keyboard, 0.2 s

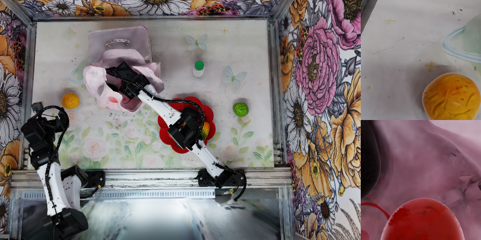R -221 1333 366, -30 92 24, 59 -2 81, 42. L -521 1245 229, -16 59 79, 98 0 19, 94. Camera 1410, 0 99 16, 100 0 0

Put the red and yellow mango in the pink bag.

R> a1 f8 x42
